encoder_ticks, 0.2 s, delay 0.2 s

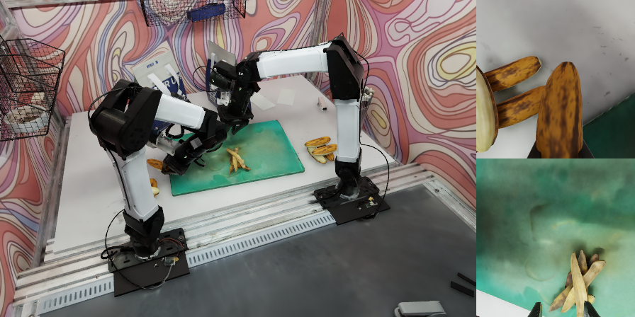R joints 47 104 86 -57 -2 41, 272 -9 122, 16 23 -96, 12 -97 -22, 33. L joints -51 94 55 -67 -42 -113, 218 210 75, 39 57 -72, 83 -56 0, 24. Camera -475 210 709, 70 -23 -67, -32 -95 -1
2579,3228,3031,1405,2020,2512,33,1464,3114,2668,1291,1568,762,24

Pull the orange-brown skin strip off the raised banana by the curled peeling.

2529,3353,3252,1221,1780,2564,34,1341,3142,2643,1327,1431,861,23
